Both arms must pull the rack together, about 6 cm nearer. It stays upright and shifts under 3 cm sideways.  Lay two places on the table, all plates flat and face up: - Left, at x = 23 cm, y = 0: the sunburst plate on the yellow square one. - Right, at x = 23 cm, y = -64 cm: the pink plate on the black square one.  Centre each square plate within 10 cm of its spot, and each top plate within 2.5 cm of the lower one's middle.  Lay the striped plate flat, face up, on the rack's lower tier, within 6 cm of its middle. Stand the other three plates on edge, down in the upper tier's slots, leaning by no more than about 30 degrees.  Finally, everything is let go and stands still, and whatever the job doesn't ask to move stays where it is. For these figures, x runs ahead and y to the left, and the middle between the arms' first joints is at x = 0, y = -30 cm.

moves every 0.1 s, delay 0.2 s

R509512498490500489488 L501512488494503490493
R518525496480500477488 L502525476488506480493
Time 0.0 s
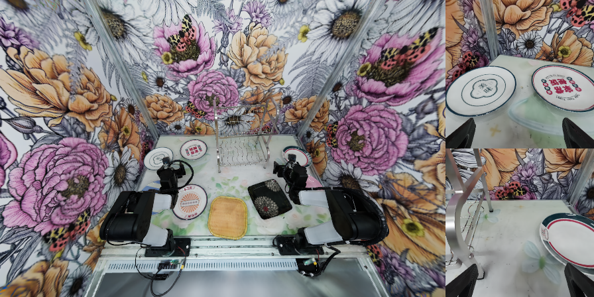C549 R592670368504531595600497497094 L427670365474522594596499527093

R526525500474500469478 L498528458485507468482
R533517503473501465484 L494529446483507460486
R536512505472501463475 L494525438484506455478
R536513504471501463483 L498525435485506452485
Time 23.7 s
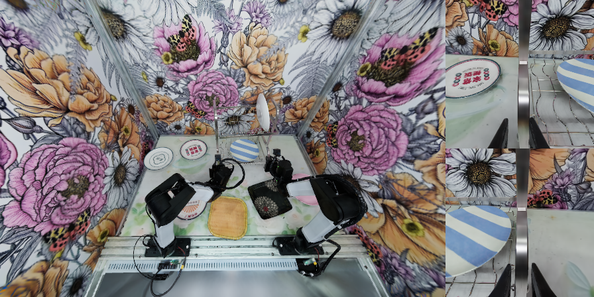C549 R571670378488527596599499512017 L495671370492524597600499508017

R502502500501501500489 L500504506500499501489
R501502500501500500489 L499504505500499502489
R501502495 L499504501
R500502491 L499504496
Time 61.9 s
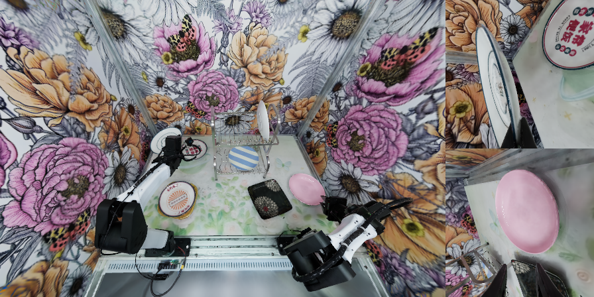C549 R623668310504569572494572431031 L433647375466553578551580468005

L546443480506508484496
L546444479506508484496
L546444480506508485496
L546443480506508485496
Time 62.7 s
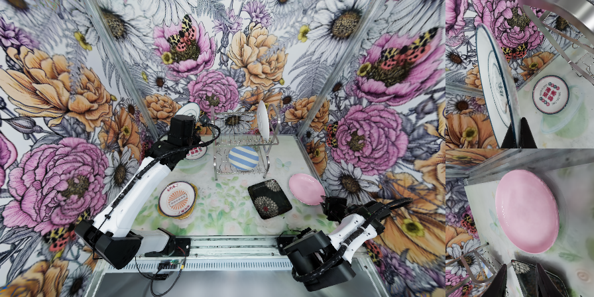C549 R623668310504569572494572431031 L467605369499540592568567472005

L547458489503507486496
L547457488504507485496
L548455487505507484496
L551457488504507481496
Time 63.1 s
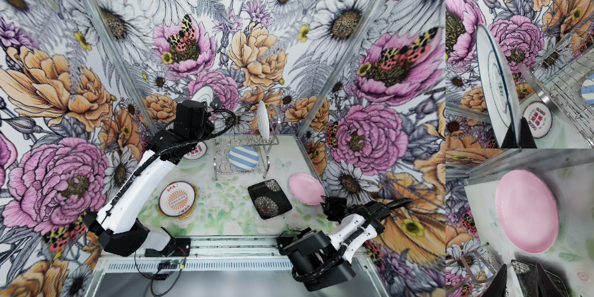C549 R623668310504569572494572431031 L485587366515531594576557469005

L553460489503507479496
L552476491499506477496
L549490493496505476496
L547509495489504474496
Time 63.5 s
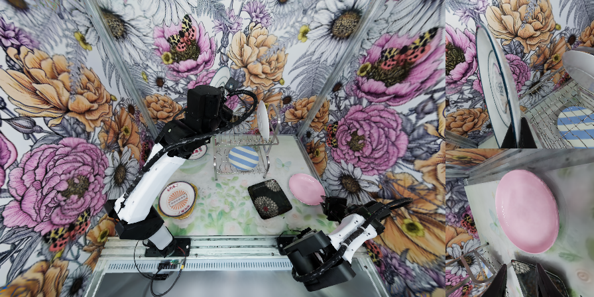C549 R623668310504569572494572431031 L505569362530518594584542465005

L548518497485503471496
L546523497484503471496
L544526496483503472496
L534522500487503477496
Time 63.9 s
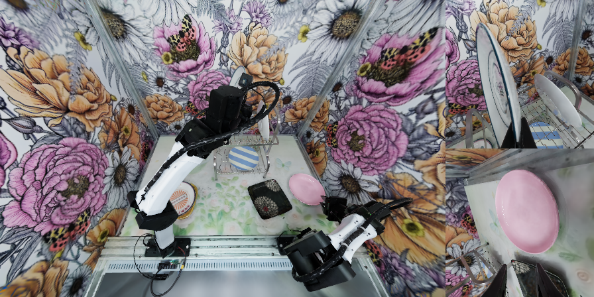C549 R623668310504569572494572431031 L522570360539516591590515459005

L528520505491504482496
L519523514495503490496
L513524519498504494496
L504528523499502498496
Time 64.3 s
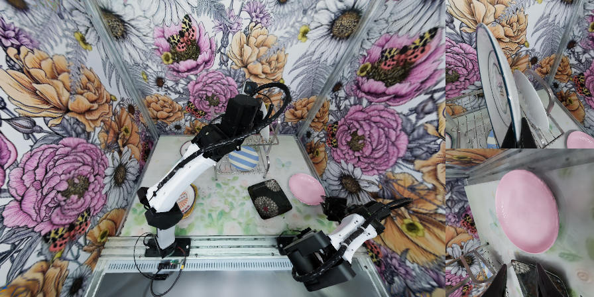C549 R623668310504569572494572431031 L532577360544519587590491457005

L496530526499501500496
L492514516
L493495505503501498496
L496482497504502496496
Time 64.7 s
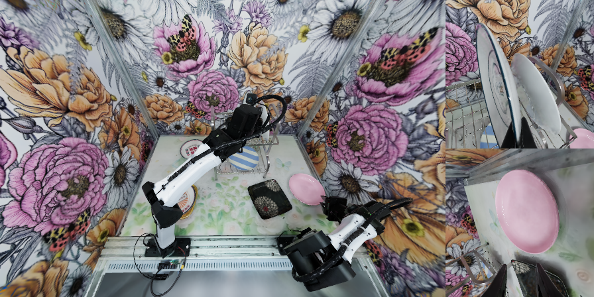C549 R623668310504569572494572431031 L535592368544526586590489457005

L496481495504502496496
L496484494504502497496
L496485494503502498496
L495486494503502498496
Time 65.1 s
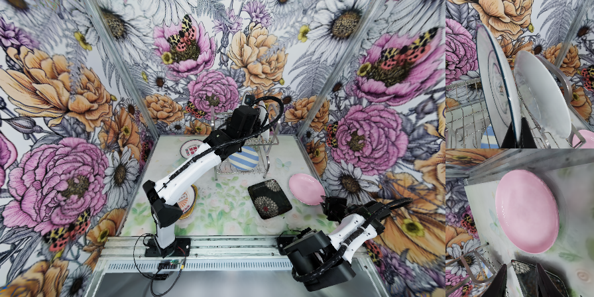C549 R623668310504569572494572431031 L535593370544525586590489458005

L495490495
L497495498
hold
L501507503
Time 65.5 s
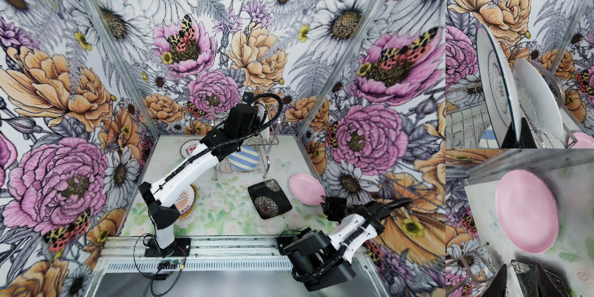C549 R623668310504569572494572431031 L534588368546521586589486456005

L501508503499500503496
L501508503
L501506503
L501506503
